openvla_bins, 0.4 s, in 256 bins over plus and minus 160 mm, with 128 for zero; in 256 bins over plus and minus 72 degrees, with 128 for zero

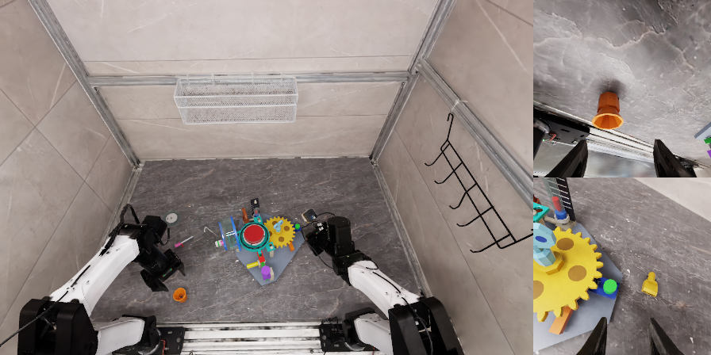R 156 185 885, -34 -19 92, 81 -55 19, 38. L -289 323 784, 26 74 62, 71 -59 39, 57. Camera 896, -1 -64 -77

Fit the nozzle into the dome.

137 139 143 131 128 147 106 128 130 128 127 128 127 159
